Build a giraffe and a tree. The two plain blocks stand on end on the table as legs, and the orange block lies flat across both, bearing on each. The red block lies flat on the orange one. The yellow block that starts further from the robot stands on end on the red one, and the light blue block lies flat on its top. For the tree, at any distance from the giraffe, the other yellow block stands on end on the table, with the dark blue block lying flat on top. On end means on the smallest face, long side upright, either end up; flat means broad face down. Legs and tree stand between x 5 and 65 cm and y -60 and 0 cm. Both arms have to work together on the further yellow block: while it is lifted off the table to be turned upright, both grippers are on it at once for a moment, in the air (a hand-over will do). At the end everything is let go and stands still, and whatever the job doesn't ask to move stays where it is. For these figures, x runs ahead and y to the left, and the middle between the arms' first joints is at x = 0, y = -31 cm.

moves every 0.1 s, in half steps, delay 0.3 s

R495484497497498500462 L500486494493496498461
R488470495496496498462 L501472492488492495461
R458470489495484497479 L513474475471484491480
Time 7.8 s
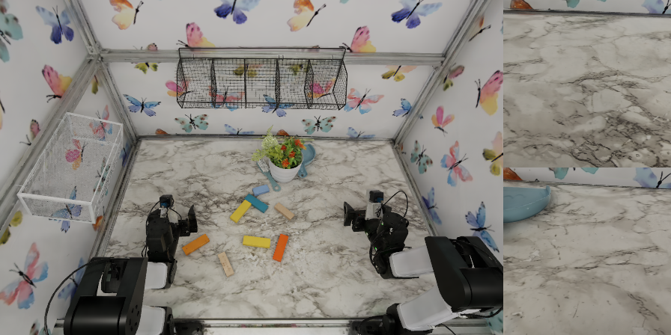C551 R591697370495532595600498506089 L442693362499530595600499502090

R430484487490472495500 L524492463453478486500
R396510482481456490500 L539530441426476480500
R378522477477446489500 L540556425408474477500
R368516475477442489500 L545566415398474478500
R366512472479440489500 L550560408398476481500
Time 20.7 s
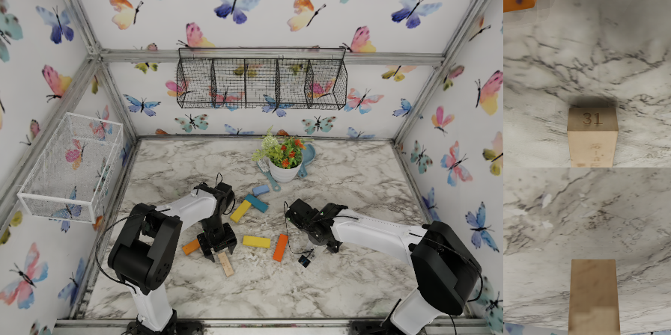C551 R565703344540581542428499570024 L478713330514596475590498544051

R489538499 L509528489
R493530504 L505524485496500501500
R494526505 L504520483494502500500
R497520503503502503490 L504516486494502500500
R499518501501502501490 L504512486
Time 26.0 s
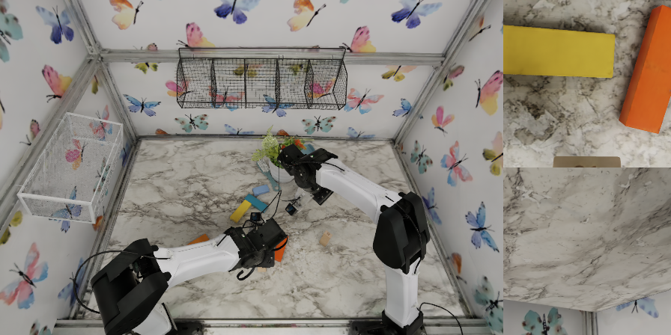C551 R559688375543581540437496577055 L511704329524590535597479488025

R505522506496500496500 L634430537585538470490
R504520504 L635422532584538466490
R502514506 L634416531584538463490
R500504503 L617426530576532465490
L603434529569528466490
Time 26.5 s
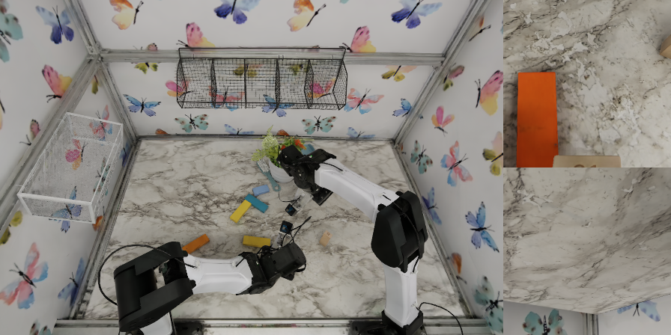C551 R559690375544581538437498578055 L534703330546566560586486450025

L579442523556524469490
L564448518546520470490
L546450510534516475490
L536456508525512477490
L528456505517508480490
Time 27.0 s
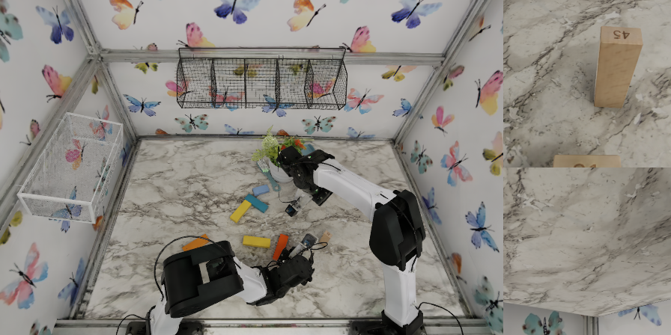C551 R559691375544581538437498578055 L547707332559546566575499434025

L524456503513508481490
L521456503511506482490
L520456501510506484490
L520456501510506484490
L520456501510506484490
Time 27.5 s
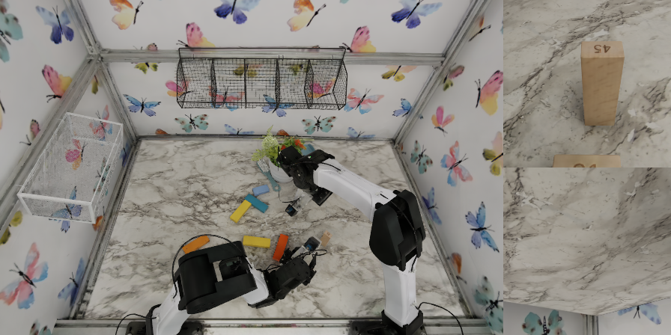C551 R559691376545581538437498578055 L550707333563538567572503431025

L518458503508504485490
L515464502507502486490
L511472504504502489490
L507478502503502492490
L505484503
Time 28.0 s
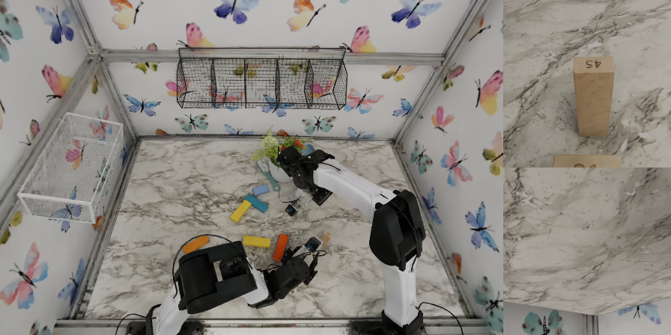C551 R559691376545581538437498578055 L551705333566534567571502429025

L504488502
L501494501
L500494500
L501494501
L501494501
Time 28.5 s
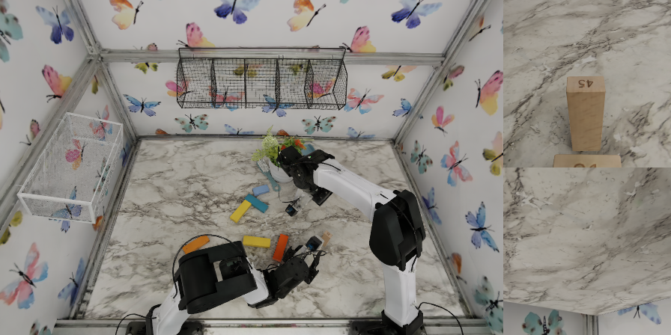C551 R559691376545581538437498578055 L552702333568531567570501428024

L501494501
L500494500
L500496500
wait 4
L506514510
R500500500 L513526521
L513534521499498499490
L504544520
L496546511
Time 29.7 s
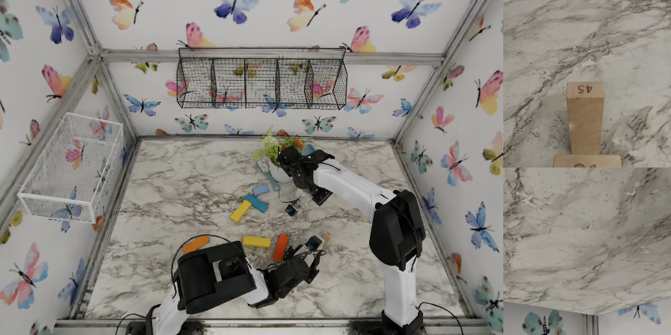C551 R559691376545581538437498578055 L553701333568529567570500428024

L497536508
L497532508
L495534507500498503490
L495532507
L495528507
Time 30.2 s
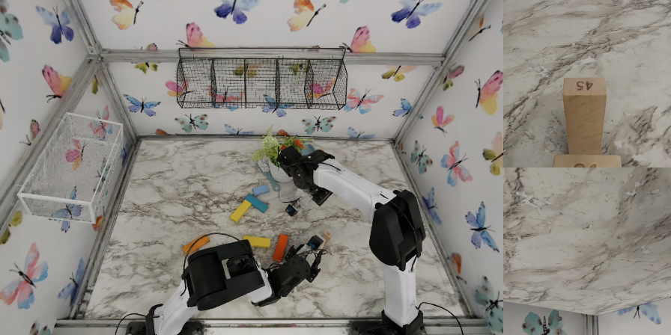C551 R559691376545581538437498578055 L554705335568529567570500429025

L495522507
L495522507
L495522507
L495520507
L495516507498498504528
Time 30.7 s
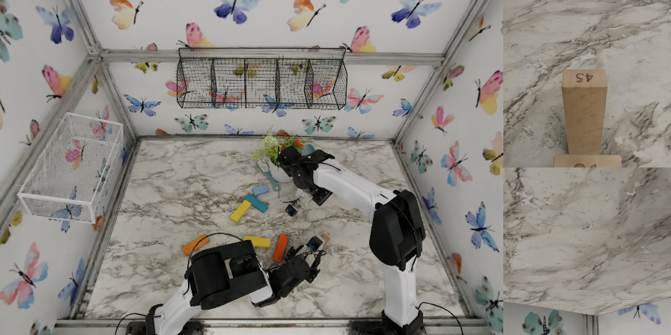C551 R559691376545581538437498578055 L554706335568529567570500429025

L493516504498498504528
L493516501497498505523
L496510498
L497504497
hold
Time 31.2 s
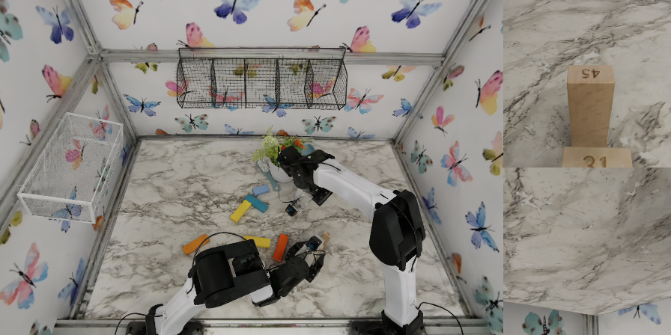C551 R559691376545581538437498578055 L554708336568529568571500429051

L492492488
L486482478
L475478463497506505500
L470468454494512508500
L469458447489522518500
